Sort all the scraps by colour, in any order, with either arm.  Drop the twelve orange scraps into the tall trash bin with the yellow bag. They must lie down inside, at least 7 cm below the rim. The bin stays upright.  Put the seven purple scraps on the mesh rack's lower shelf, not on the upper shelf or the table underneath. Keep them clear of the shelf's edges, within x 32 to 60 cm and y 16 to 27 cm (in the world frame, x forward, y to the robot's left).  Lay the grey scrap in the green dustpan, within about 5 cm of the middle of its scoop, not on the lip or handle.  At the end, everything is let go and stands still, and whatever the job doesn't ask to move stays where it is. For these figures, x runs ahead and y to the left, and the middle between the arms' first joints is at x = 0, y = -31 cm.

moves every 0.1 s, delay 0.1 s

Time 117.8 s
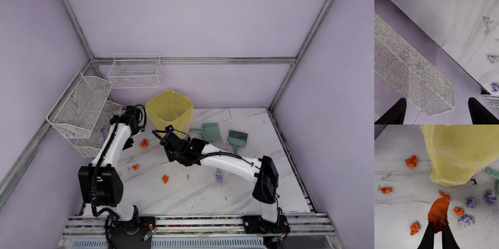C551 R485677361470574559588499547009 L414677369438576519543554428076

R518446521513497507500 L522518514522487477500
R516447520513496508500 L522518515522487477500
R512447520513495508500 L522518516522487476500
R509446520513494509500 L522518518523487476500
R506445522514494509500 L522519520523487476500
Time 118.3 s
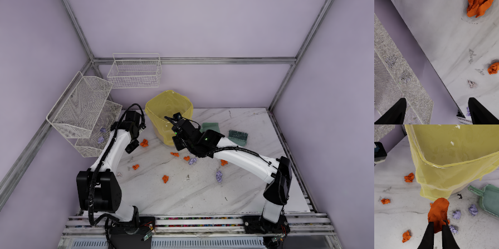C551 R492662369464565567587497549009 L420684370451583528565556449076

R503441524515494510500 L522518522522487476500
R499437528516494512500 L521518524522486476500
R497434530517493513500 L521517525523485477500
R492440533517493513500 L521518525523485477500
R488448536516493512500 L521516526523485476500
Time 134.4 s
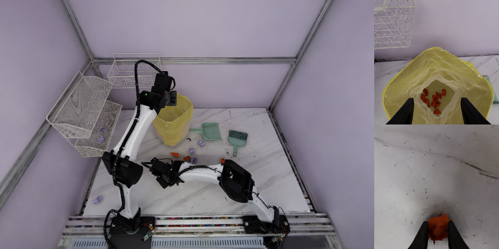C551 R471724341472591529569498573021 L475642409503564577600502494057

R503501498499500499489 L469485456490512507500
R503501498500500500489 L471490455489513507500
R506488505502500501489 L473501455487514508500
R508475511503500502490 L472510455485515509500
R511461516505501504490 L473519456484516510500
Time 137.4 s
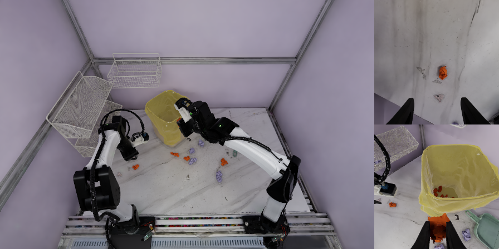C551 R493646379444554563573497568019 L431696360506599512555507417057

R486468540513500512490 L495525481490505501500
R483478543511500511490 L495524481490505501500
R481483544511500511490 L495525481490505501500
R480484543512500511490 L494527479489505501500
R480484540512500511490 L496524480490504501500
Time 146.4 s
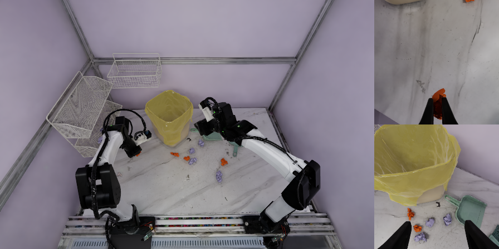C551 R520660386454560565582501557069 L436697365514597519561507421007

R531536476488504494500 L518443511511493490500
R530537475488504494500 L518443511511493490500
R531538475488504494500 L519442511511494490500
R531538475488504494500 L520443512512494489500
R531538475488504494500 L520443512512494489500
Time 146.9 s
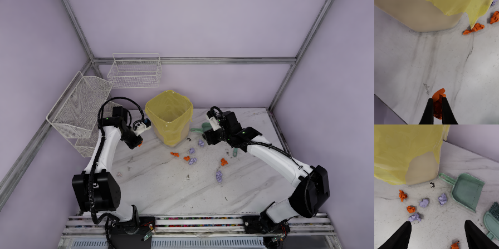C551 R530673379461571559584501554069 L441680370520593530568509427007

R530538474488504494500 L521443512512494489500
R530538474488504494500 L521442513512495489500
R530539473488504494500 L521442514512495489500
R529538474488504494500 L520445515511495489500
R529538473488503494500 L520448516510495489500
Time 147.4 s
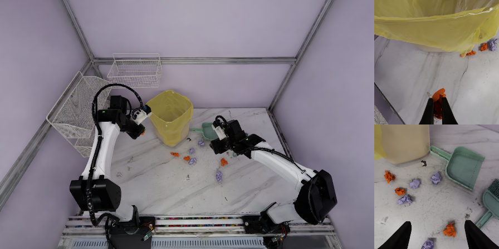C551 R540686372469580552587500550069 L447662376525586543574512433007

R526534475489503494500 L521451516510496488500
R525531476490502495500 L521451516510496488500
R521527478491502495500 L522451518511496488500
R520524479491502496500 L524451521511496488500
R517522481492501496500 L526457525511496487500
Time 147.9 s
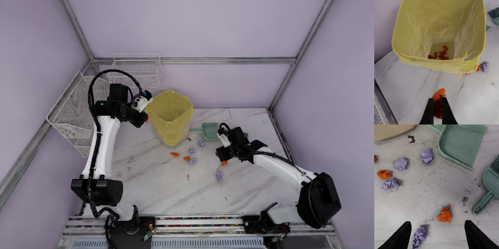C551 R548697366476585546588500547069 L454647382531579554579511439007

R516521481492501496500 L528461529510496487500
R514519481492500496500 L530469533510496488500
R513517482493500497500 L531472538511496488500
R515517482493501496500 L531478540511496489500
R515519481492501496500 L528479541512496490500
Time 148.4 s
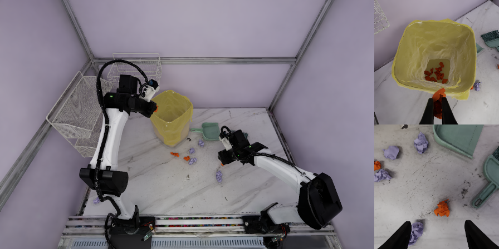C551 R552701364479588543589499545069 L464642393537573558582503443007

R513516483493500497500 L519478533512496492500
R512515484493500497500 L516478530512496493500
R511514484494500497500 L513476527512497494500
R510513484494500497500 L514476526512497494500
R510513485494500497500 L513478524512498495500
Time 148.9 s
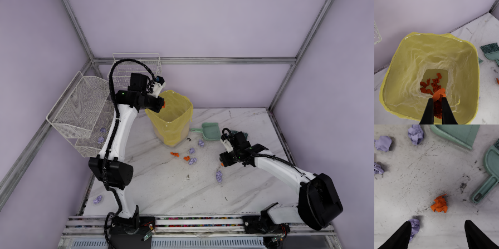C551 R554704362481589541589499545069 L471645402539570560584499446007

R509511486494500498500 L510478519511498496500
R508510487495500498500 L508477517511499496500
R508510487495500498500 L507477516511499496500
R507509487495500498500 L508478516511499496500
R506508488495500498500 L508477516511499496500
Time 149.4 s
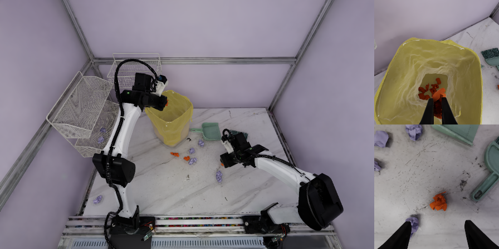C551 R555705361482590540590498544069 L474646407539568562585498448007

R506508488495500498500 L509479516510499496500
R506507489495500498500 L508481516509499497500
R505506491496500499500 L506480514509500497500
R503503495 L504476511510500497500
R500501497 L503473509511500497500
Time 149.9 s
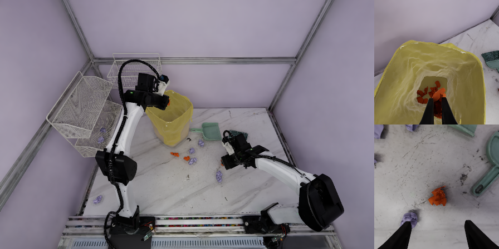C551 R557707359483591537590498544069 L476648409540568562586496449006

L503472508511500497500
L503473508511500497500
L502474507510500498500
L502475505509500498500
L501479503507500498500
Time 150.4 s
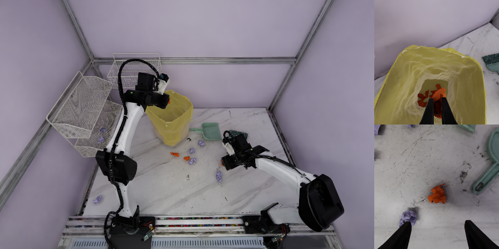C551 R558707358484592536590498544069 L476646411540565565586498449006

L501486501505500499500
L501493499
L500495498
L499496497
L498497497
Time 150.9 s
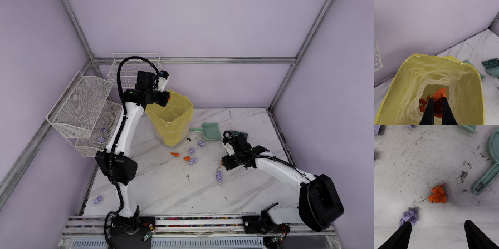C551 R557707358484592536590498544069 L477643412541561568586499449006

L498497497
L499497497
L499499498
L499502499
L500503500
L500503500
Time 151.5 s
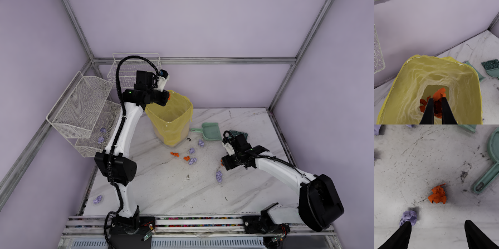C551 R557707358484592536590499544069 L477641412541560569586500449006

L500503500
L500503500
L500503500
L500503500
L500503500
L500503500
R500512509501501500500 L500503500499500500537
R500523515501502500500 L500503500499500500537
R500525514 L500502500499500500521
R502530511 L500502501
R501528509
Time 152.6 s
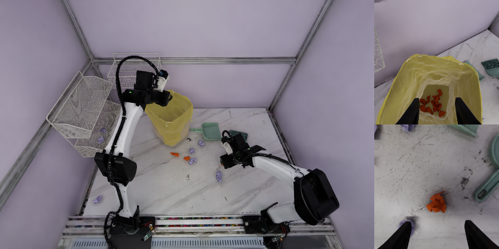C551 R556711362483591537590499544069 L476641411541561568586500449042

R500527509
R500526506
R501521504 L500501502
R502518503 L500502502
R502518502 L500503502
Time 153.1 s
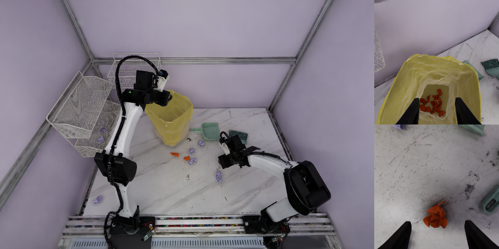C551 R555717365483591538590498543069 L476641411541561568586500449042

R503519500 L500503502
R503520499497501499500 L500503502
R503520499497501499500 L500503501
R503519499497501499500 L500502501
R504516498
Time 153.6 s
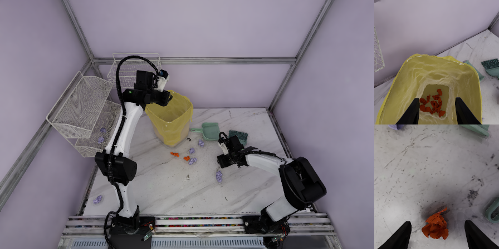C551 R554720367483591539590499543069 L476641411541561568586500449042

R504513497
R505512496
R505512495497501498500
R505512494497501498500
R505512494497501498500
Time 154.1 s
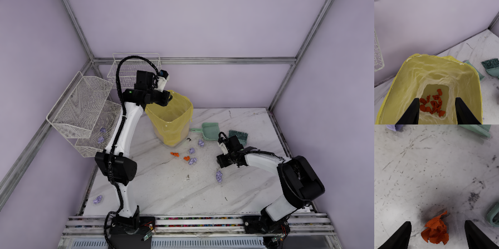C551 R554721368483590539590499543069 L477641412541561568586499449042

R505510495497501498500
R504507497
R502503499
hold
hold
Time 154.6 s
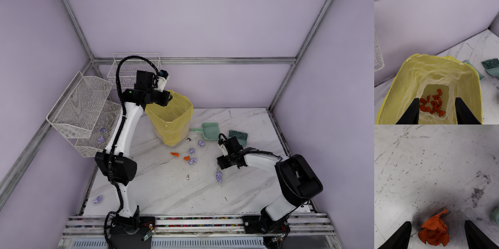C551 R555724366484592536590499543069 L477641412541561568586499449042

hold
R500500500500500500460 L491497490500500500511
R500501500500500500460 L482493480499499500511
R500501499500500500460 L474491469498498500506
R501501499500500500478 L467483462499497500500
R501500499500500500487 L465481458501497500500
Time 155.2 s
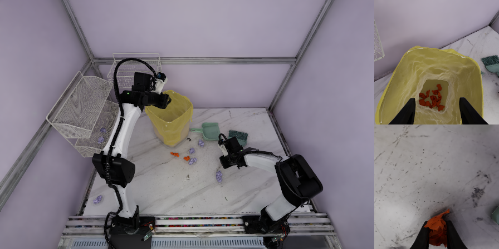C551 R555724366484592536590499543020 L473643408540564566587497450053

R501500499500500500488 L467485457500497500500
R493487505503499502488 L469497458498497500500
R486475512506498503488 L469504460497498501500
R479464517508497504490 L471513462496498501500
R475453522510497506490 L471516464496498502500
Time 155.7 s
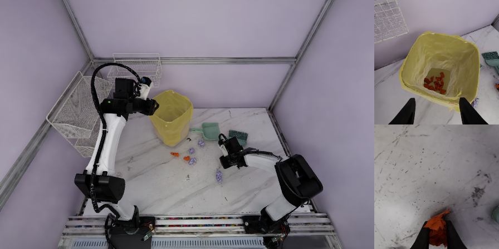C551 R555724367484592537590499543020 L460640393536564568590496456053

R472448522511496506490 L474520465497498502500
R474447519511496506490 L475522467497498502500
R474448517511496506490 L477525469497499502500
R475448516511496506490 L478524472498499502500
R475448515511497506490 L479525474499499502500
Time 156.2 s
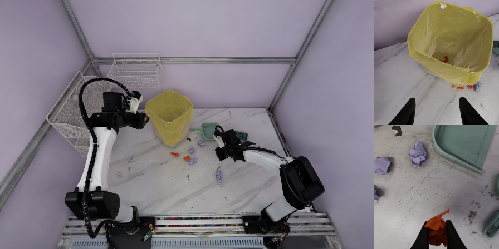C551 R546709375477586546589499546019 L449650381532570564592493462053

R475446515511497506490 L479525474500499503500
R475444515511497506490 L479524475501498503500
R475443515512497507490 L479524475501498503500
R476443515512497507490 L479525475501498503500
R476444514512497506490 L479526476500499503500
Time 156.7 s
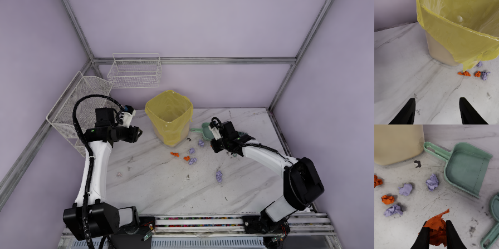C551 R537695380469579554587500549019 L440662370527574562594493467053

R476443514512497506490 L480528476500499502500
R475443515512496506490 L481529476500499502500
R476446515511496506490 L482530475500499502500
R475450514511496506490 L483529475500499503500
R474453513510496505490 L483529476500499503500
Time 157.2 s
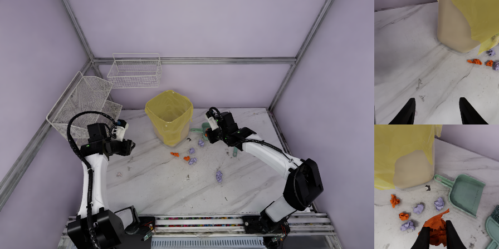C551 R528677386461568562585501552019 L431674360522577560596493473053

R473454512510496505490 L484530477500499503500
R474451513511496506490 L484532477500499503500
R476450513512496506490 L485533477500499503500
R477448512512497506490 L485533477499498503500
R476446511512496506490 L486533477499499503500
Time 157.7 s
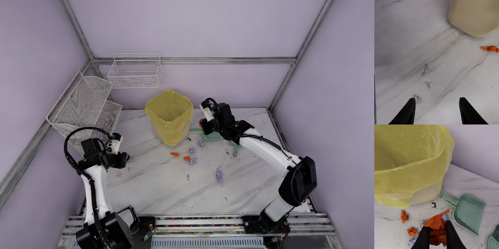C551 R520663391455559567583501555018 L423686350516579559598495480053

R476445510513496506490 L487531478500499503500
R477446509513496506490 L488530479500499503500
R476448510513496506490 L491526482500500502500
R474448512513496506490 L492523485500500502500
R469453515513496506490 L494521488
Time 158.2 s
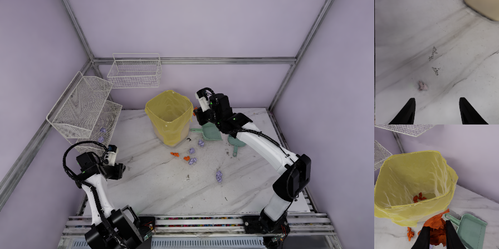C551 R511648396449547571581501558018 L417698342511581557599497486053

R466458517514495506490 L495520489500501501500
R463470519513495506490 L497517490500501501500
R461477522513495506490 L498516491499500500500
R460481523513496507490 L498517491
R461481521513496508490 L497518491498500499500
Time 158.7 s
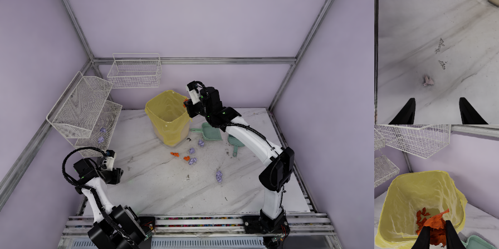C551 R499643405444539573579500561018 L413703339507582557599499488053

R470477514512496507490 L499516492
R474473511512497508490 L501515493
R477470509512497508490 L501514494499501499500
R477470509512497508490 L501515493
R478474507511497507490 L502514494499500499500
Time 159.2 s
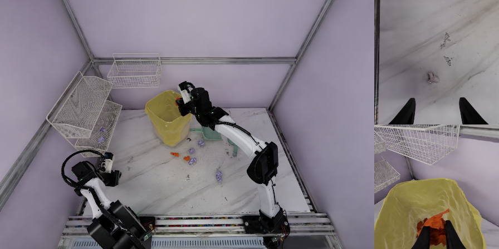C551 R489647411441534573578500563018 L410706338506583556599500490053

R481476505509497506490 L503512494
R484475503509497506490 L504510495
R485473502509497506490 L504508495
R485472501509498506490 L505508495
R485473501509498506490 L506508494498501498500
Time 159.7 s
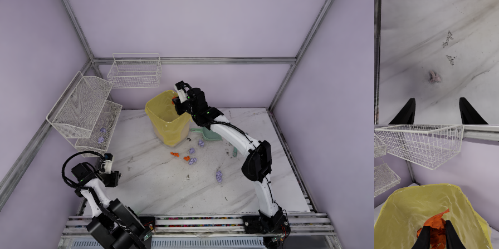C551 R485648414440530574577500563018 L409708337505582556600501491053

R484474501509498506490 L506508494498501497500
R487476500508497506490 L506507495
R490475500508498505490 L505505496
R492474498508498505490 L505503497
R493472498508498505490 L503501498
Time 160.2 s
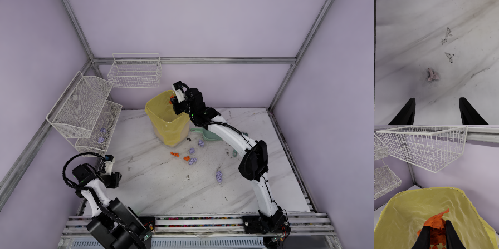C551 R482648415439528574577500564018 L410709336506583555599500490053

R493472497507498505490 L502500499
R493474497507498505490
R494477497506498504490
R495485497504499502490
R498492498
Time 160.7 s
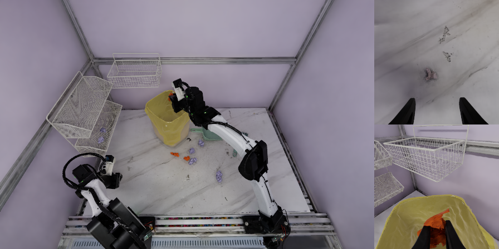C551 R481643415437522574576500565017 L411710336507583555599498490053

R499497500
R501503501
R501504501
R501504501
R501504501
R501504501
R501504501
R501503500
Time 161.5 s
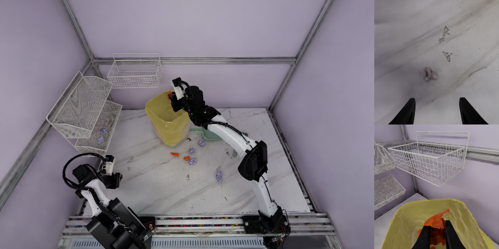C551 R480641415436520574576499565017 L411710336508583555599498490053

R501503500
R501503500
R501502500
R501502500
hold
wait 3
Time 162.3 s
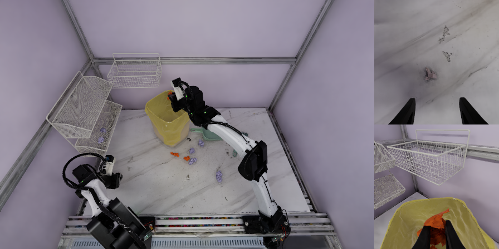C551 R480641415436521574576499565017 L411710336508583555599498490053

R500500500500500501540 L504511507501505502500
R500500500500500501540 L508522513501509503500
R500500500500500500528 L507523512502509503500
L503525512501508502500
L497520514502506503500
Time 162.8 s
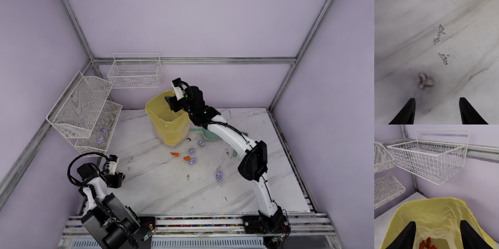C551 R480641415436521574576499565057 L413715338511584554599497484053

L496519516502506503500
L497516515502505503500
L496513512502504502500
L496511509502503502500
L496509508502502502500
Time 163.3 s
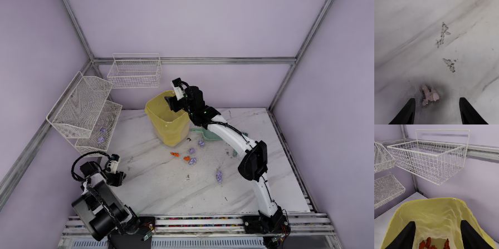C551 R480641415436521574576499565058 L411722343514584553598497479053

L496506508502502502500
L496506508502502501500
L496506508502502501500
L497504508502502501500
L497500507503502502500
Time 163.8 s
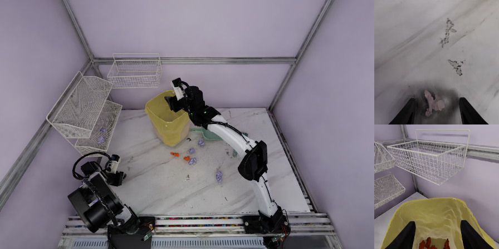C551 R480641415436521574576499565058 L410725345515584552598496479053

L498499505502502502500
L500499503502502502500
L500499503
L500500503
L501500502
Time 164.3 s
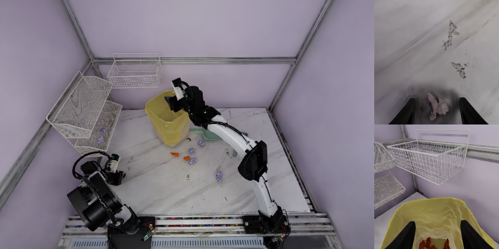C551 R480641415436521574576499565058 L409725346514583553598498478053

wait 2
L501501499
L501501498
L501502498
L501502498
L501502498
L501502498
L501502498
L501502498
L501501498
hold
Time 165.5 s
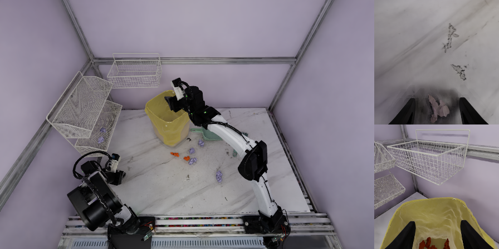C551 R480641415436521574576499565058 L409725346514583554597499477053

hold
hold
R512497494499501499500 L500502500499500499460
R524493488497502498500 L500503500499500499460
R535488481496503497500 L500503500500500500472
R544469476499504499500 L500502500500500500493
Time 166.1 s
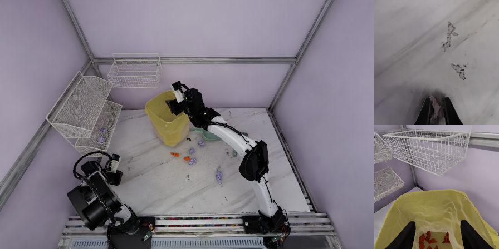C551 R482648413438528573576499565058 L409725346514583554597498477012

R550458474501506501500 L500502500
R551462474501506501500 L500503499
R549476476499507500500 L505493501499501501500
R548492478496507498500 L510483502500502503500
R547501480495508497500 L514475503500502504500
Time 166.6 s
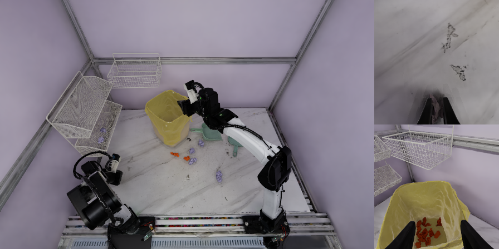C551 R498640405442531575579499561058 L410725347515583554597499475010

R547506480494508498500 L518468505500502505500
R547507480494508498500 L522468505499501505500
R546506480495508499500 L524467506499501505500
R545507481495508499500 L525468507499500506500
R543510481495508499500 L525471507499500506500
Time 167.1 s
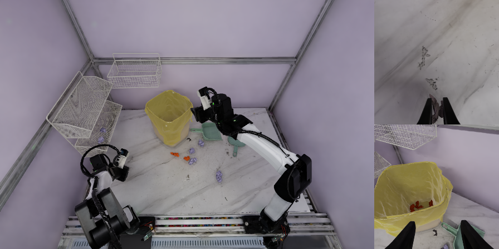C551 R515647398450540576583499555058 L421715349516582555594504466010

R543512481495509499500 L529476505499500505500
R544513481495509499500 L530479504500500505500
R543513481495509499500 L530479504501499505500
R543512481495508499500 L529480505502499505500
R542513481495508498500 L529481506503498504500
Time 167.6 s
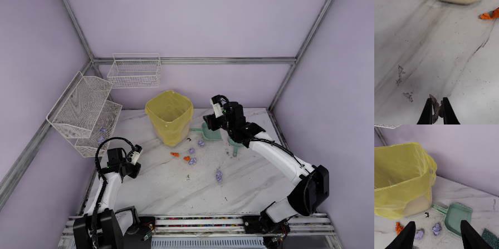C551 R530654392458548577588501548058 L438708351519583552589507456010

R542515480495508498500 L530482508503498504500
R541517479495508498500 L531481509504498504500
R540518479495508498500 L531481511505498503500
R540518479495508499500 L531481513506497503500
R539519479495508499500 L532481515507497503500
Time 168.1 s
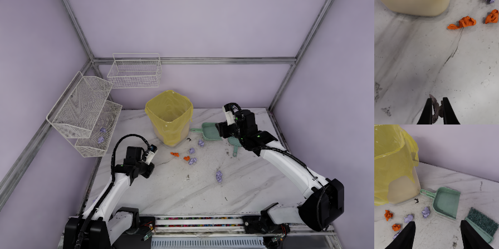C551 R545662386467554577592500540058 L455707350522584549584509447010

R539520479495508499500 L535480519508497502500
R536520479494507498500 L535478522509496501500
R534520479495507498500 L535477526510495500500
R532520480495506498500 L536476527510495500500
R529519481495505499500 L537476530510495500500
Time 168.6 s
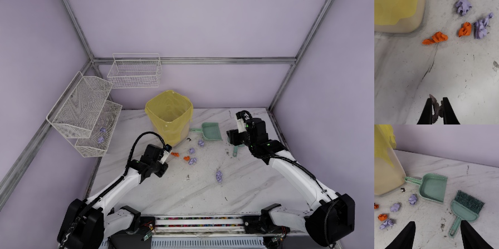C551 R560670379476559577596500529058 L472706351523585547580511441010

R525516483496505499500 L538475532510495499500
R520513485497503499500 L537475534510494498500
R517512485497502498500 L537476535510494498500
R515510487497502498500 L536477536509494498500
R513509488497502498500 L536479538509494497500
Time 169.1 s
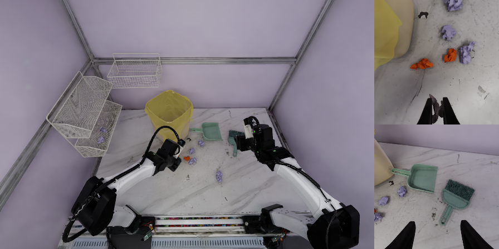C551 R570676375483563576597500523058 L487704358523585548578513439010

R511509489497501499500 L536480540509493497500
R511509489497501499500 L535481541508493497500
R511509489 L536481542508493496500
R510508489498501499500 L535482542508493496500
R510508489 L533483542507493496500
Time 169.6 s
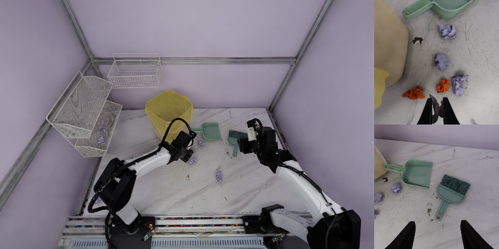C551 R574679373485564575598499520058 L501703370523584549580513441010

R509508490498501499500 L533484541507493496500
R507507491 L532485542507493496500
R505505493 L532487540506493496500
R504504493 L531488539506493497500
R503503494 L531489538505493497500
